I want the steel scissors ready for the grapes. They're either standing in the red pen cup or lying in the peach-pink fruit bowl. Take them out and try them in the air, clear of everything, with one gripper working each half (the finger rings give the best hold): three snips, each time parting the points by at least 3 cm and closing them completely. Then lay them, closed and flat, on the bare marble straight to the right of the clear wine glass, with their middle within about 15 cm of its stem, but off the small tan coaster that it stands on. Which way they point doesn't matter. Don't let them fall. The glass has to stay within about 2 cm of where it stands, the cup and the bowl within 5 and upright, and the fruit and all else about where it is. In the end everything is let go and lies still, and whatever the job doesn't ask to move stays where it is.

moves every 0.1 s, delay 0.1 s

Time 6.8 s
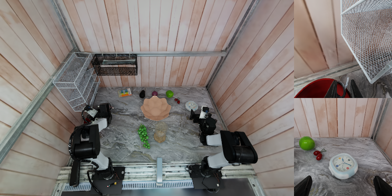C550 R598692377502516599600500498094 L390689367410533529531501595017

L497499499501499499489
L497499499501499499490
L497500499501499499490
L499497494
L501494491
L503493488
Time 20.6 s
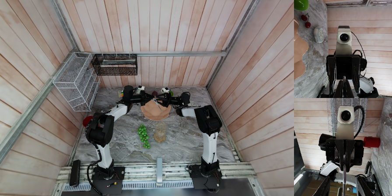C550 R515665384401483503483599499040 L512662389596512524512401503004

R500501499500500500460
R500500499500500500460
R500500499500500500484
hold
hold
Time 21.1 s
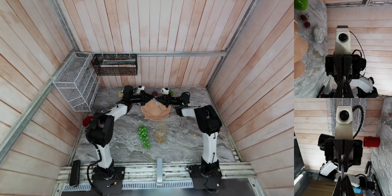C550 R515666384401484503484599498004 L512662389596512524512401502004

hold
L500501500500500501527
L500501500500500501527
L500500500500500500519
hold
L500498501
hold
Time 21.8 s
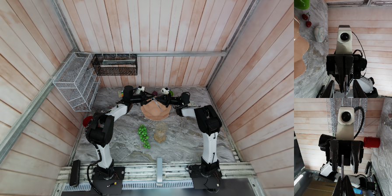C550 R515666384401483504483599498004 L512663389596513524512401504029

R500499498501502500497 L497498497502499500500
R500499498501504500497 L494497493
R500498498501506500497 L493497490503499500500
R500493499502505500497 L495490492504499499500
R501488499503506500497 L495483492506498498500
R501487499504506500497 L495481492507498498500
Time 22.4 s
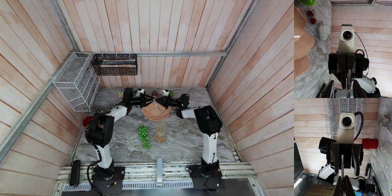C550 R514669383402484509484599497004 L512667387596515523513401507029

R501489499503507500497 L495483490506498498500
R501490499503505500497 L496484493506498498500
R501491499503505500497 L498485494506498498500
R501491499503505500497 L499485494505498498500
R501491499502504500497 L499485495505499498500
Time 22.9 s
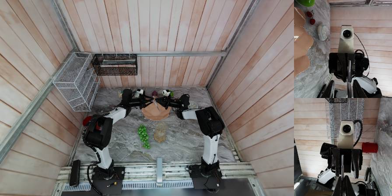C550 R514668383402485515484599499004 L510666385596514526513401505029

R501490499503503500497 L498484497504499498500
R501490499503502500497 L499484498504499498500
R501490498 L499485497504499498500
R501490497 L499485497504499498500
R501491497 L499485497503499498500
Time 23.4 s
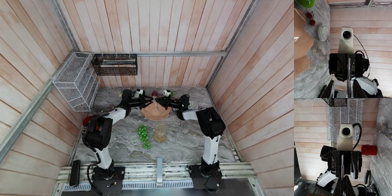C550 R514668383403485518485599500004 L510666384595513527513401503029

R500494498 L499487498503500499500
R500500499 L499492499
R500502500 L500498500
hold
hold
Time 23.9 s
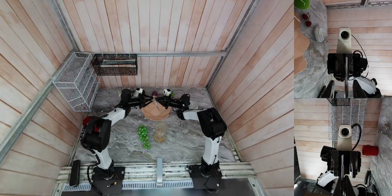C550 R514665383403484518484599502004 L510662383595511527512401500029

hold
L501499500500500500485
L501497500500500500485
L501497500500500500477
L501497500500500500484
L501498500
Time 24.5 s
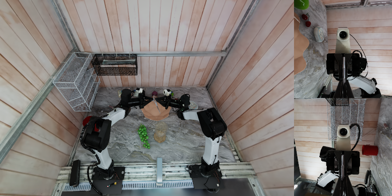C550 R514666383403485518485599501004 L510662383596511528511401500004

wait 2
R504500500499507500497 L497498498500493500497
R507500501498514501497 L494498496501485500497
R506500500499513500497 L494498496501487499497
R506500503500515500497 L493497498502485499497
R507501506499517500497 L493498501503483499497
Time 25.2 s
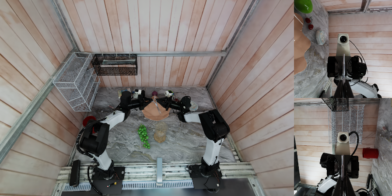C550 R516666382405484527484599501004 L508661382592512536513401501004

R508503504498517500497 L493501499502483498497
R508501504499518499497 L492499498502482498497
R508501504499519499497 L492498499503482498497
R508501504499518499497 L493499498503483498497
R505501504500513499497 L495499500502488498497
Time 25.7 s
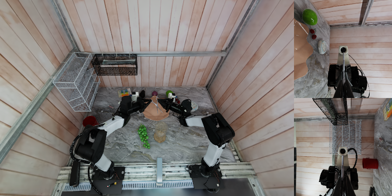C550 R519666381412485546484599501004 L506661380583511554513401501004

R503501504500508499497 L497500502501492498497
R501502503500504499497 L498501502501496498497
R500502501
hold
L500502499
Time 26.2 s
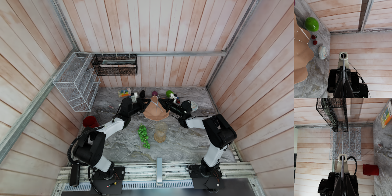C550 R520666382416486553484599502004 L505661380579511561513401500004

hold
hold
hold
hold
hold
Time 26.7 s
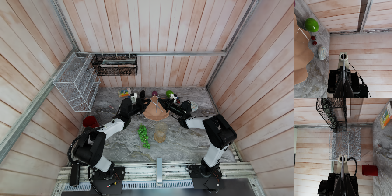C550 R520666382416486553485599503004 L504661380578509562512401500004

hold
R496501501501492500497 L503501503498508500497
R492500501502484500497 L506501506497516500497
R489499502503477500497 L510500508497524500497
R484498501504472500497 L513500507496528501497
R483499496503470500497 L513501502496529501497
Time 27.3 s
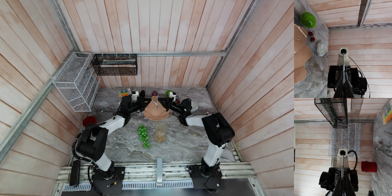C550 R519666384411486544486599503004 L506661383585509551511401499004

R483499491504468500497 L514501497496530501497
R486500489503473500497 L510501494497525501497
R490501489502479500497 L507502492497520501497
R493501489501486500497 L504501492498513501497
R496501494501491500497 L502500495499508501497
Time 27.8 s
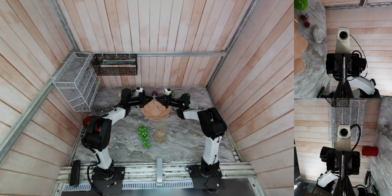C550 R515665384403485518485599502004 L510661385596510527510401501004

R499502496500500500497 L498501494500499501497
R502504496499509500497 L495501493501491501497
R506505496497516500497 L492501491502483501497
R510499499498523501497 L489495492504476501497
R512494504500526501497 L488490495507472501497
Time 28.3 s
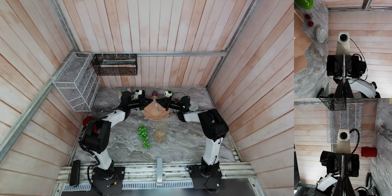C550 R516668381405486526485599499004 L509664382593511534511401504004

R513495506499528501497 L487491498507471501497
R509497507499522501497 L489493502505477501497
R506497508499516501497 L492495504504484501497
R498497508501501501497 L497495508502498501497
R492497505503488500497 L502497508500511501497
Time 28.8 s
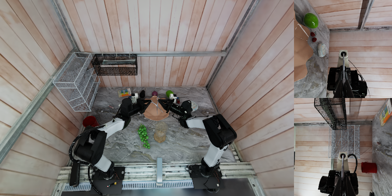C550 R520667382415487551486599502004 L505662380581510558511401501004

R488496503504479500497 L507497509499520501497
R485497503504474500497 L512499508498526501497
R484500497503471500497 L513502503496529502497
R483501492503469500497 L513503498496530502497
R486501490502473500497 L510502494497525502497
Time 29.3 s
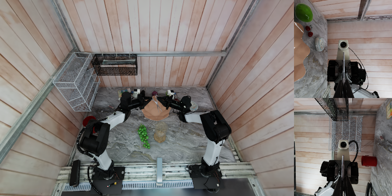C550 R517665385407485533485599503004 L508661385591510540511401500004

R489501489502478500497 L507502492497519501497
R493502489501485500497 L504502492498513501497
R496502494501491500497 L502502495499508501497
R500503495500501500497 L499502494500499501497
R503504496498509500497 L495502493501491501497
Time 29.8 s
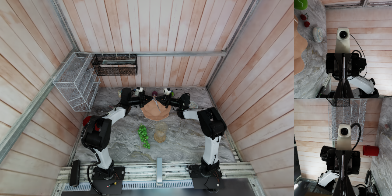C550 R515665384403484518484599502004 L510661385596510527511401501004

R506505496497517500497 L492501491502483501497
R509499499498523501497 L489495493505476501497
R511494504500526501497 L488490496507473501497
R512495506499528501497 L487491498507471501497
R509497507499522501497 L490493501505477501497
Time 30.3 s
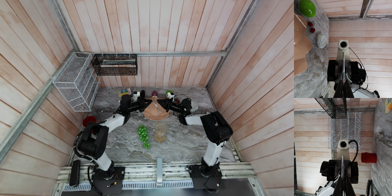C550 R518667381409486538485599500004 L507663380588511546511401503004

R506497507499516501497 L492494503504484501497
R498497508501501501497 L498495508502498501497
R492497505503488500497 L502497508500511501497
R487496503504479500497 L507497509499520501497
R484497503504473500497 L512499508498526501497
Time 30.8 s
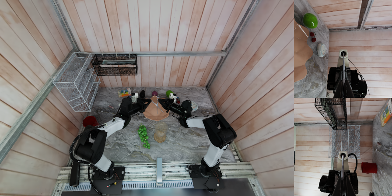C550 R519666383413486548485599503004 L506661381583509555511401500004

R483500497503470500497 L513502503497529502497
R483501492503468500497 L514503498496530502497
R486501489502473500497 L510502494497525502497
R490501488502479500497 L507502492497520501497
R493502489501486500497 L504502491498513501497
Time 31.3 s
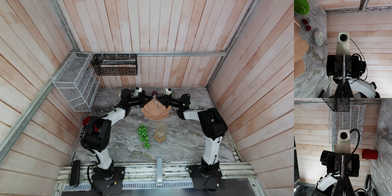C550 R515665385403484521485599502004 L509661385595510530511401500004

R495502494501491500497 L502502495499508501497
R496502495501493500497 L501502495500507501540
R496502495501493499497 L501502495500507501540
R496503496501494499497 L501503497500505501539
R498504501499497500497 L500506500499502502515
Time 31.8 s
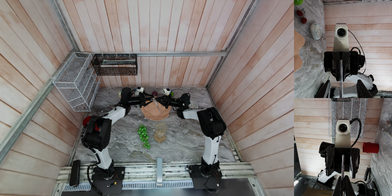C550 R514665382402484512484599503004 L511659383597509522510400500045

R499504503 L499508502499500502507
R500503503 L499506503
R501500502 L499503502
R501498502
R507499501 L493499501
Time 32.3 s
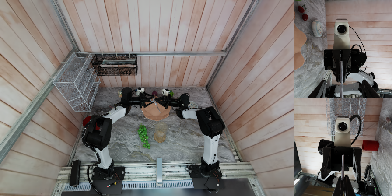C550 R514666382402485510485599501004 L511661383597511519511401501056

R513500501 L487498500
R527501497501501499497 L480497497
R539504494501501497497 L473496494
R547506490501501496497 L471495490
R535498488502500497497 L478492488
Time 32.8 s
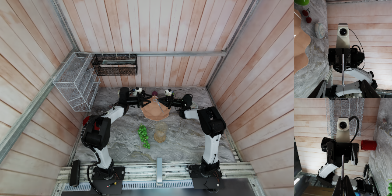C550 R521669383402486512486599500004 L506662384597512521512401502056

R533492484506499494497 L477489486
R535492482508499491497 L474490485
R542496480508499488497 L467492484
R535501486506500490497 L474493486
R533510483504500489497 L476493485
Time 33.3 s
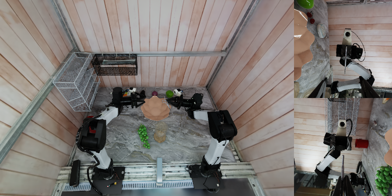C550 R537666380401493513494599509004 L495660383597511522511401501056

R533520479501499487497 L477494483
R537522474501499485497 L472494483
R531514477502499489497 L478494485
R527519467503499487497 L484495485
R524525454504498486497 L488496485
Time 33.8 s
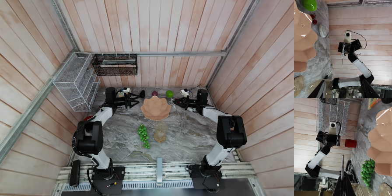C550 R548670379401506516509599514004 L486659381597511522511401501056

R521529445504498485497 L486495486
R514521453503498488497 L488495488
R503522455503499489497 L493494489
R495527455503499488497 L498493490
R492532453503500487497 L499493490
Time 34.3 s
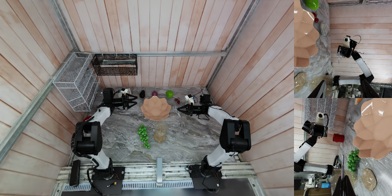C550 R554679367404521517524595519004 L482660379597511521511401502056

R493521468505500490497 L499492491
R493523475506500489497 L499494492
R493529478507501488497 L498498495
R492536475506501487497 L498503499
R494529479505502490497 L499504500
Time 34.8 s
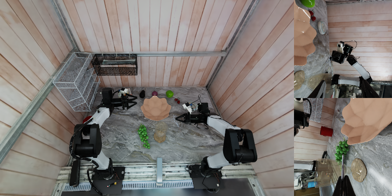C550 R551690355408535518538589525004 L482657377597510520511401499056

R497524488505502492497 L500502501
R497521493504502494497 L500502501
R497521493503502495497
R497519492501501496497
R498517493501501497497
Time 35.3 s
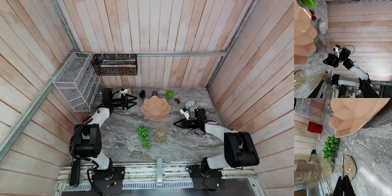C550 R549699351412543522547583529004 L482658377597510520511401500056

R498515493
R498516492499500498497
R498516490498500498497
R498515490498500498497
R499516489497500498497
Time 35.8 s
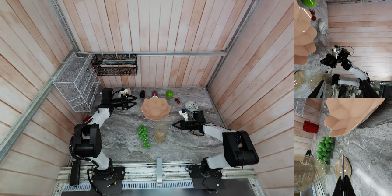C550 R548703351414545524550580532004 L482658377597510520511401500056

R499513490497500499497
R500511491496500499497
R500509490496500500497
R500508490496500500497
R500508490496500500497
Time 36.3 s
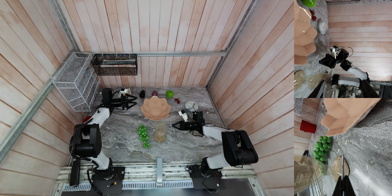C550 R548705351415546525552579532004 L482658377597510520511401500056

R500508489496499500497
R500506490496499500497
R500503494
R500502495
R499501496
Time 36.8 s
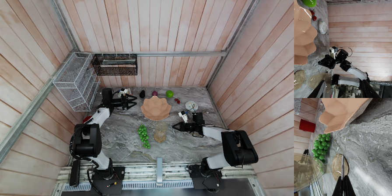C550 R548706349415546524552580530004 L482658377597510520511401500056

R499501497
hold
hold
hold
R502512501
R504524502
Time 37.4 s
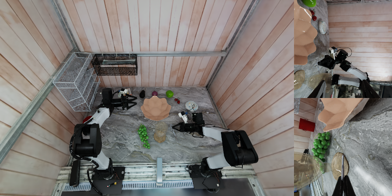C550 R548707348415547523552580529004 L482658377597511520511401500056

R504527502
R502521504503500501497
R501508508506500501497
R501502510507500502497
R501500509506501502497
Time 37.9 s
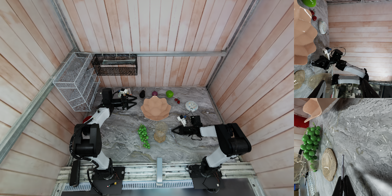C550 R548717347415549520552581527004 L482658377597511520511401500056

R501501506504501501497
R501500505503501501514
R501499505502501501506
R502499505
R502499504
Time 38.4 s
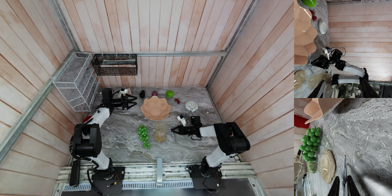C550 R548718348415547521552580530011 L482658377597511520511401500056

R502500504
R501499503
R501499502
R500499502501500501513
R500499501500500500513
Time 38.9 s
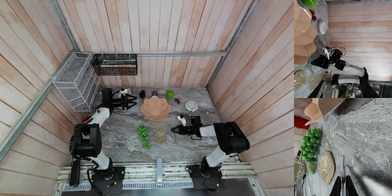C550 R548718348414547522552580530012 L482658377597510520511401500056

R500500500500500500508
hold
hold
hold
R505499498
R510499497
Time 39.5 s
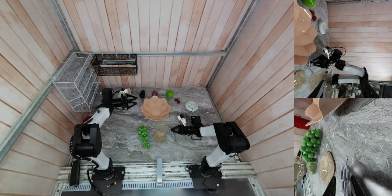C550 R548718349414546523551580530023 L482658377597510520511401500056

R515497495
R517495493
R520489491
R522483491502497500500
R521467491502497500500
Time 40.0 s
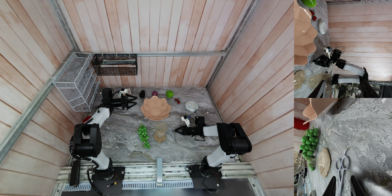C550 R556717347415547524552581527023 L482658377597510520511401500056

R519455490502496500500
R513442488501496500500
R509436486499496501500
R502456484496496501500
R499478484494497502500
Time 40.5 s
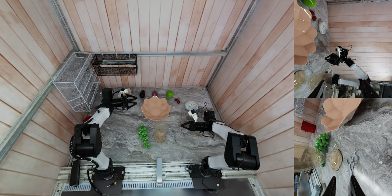C550 R563698349415546527553578533023 L482658377597510520511401500056

R497496484493497502500
R498499489495498501500
R498498493
R499497496
R499497498
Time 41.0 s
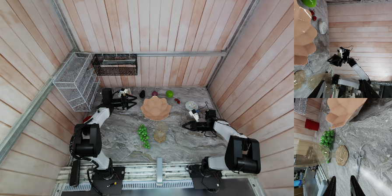C550 R563696345414546523551580530023 L482658377597510520511401500056

R499497499
R500497501
R500497502
R500497502
R500498501
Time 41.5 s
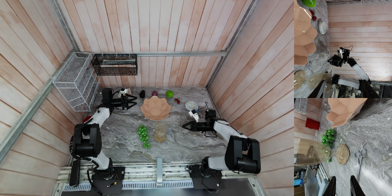C550 R563695345414546522551581529023 L482658377597510520511401500056

hold
hold
hold
hold
hold
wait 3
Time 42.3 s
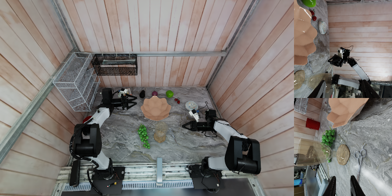C550 R563695345414546522551581530023 L482658377597510520511401500056

hold
hold
hold
hold
hold
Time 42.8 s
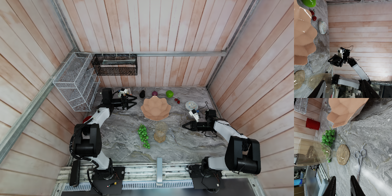C550 R563695345414546522551581530023 L482658377597510520511401500056

done
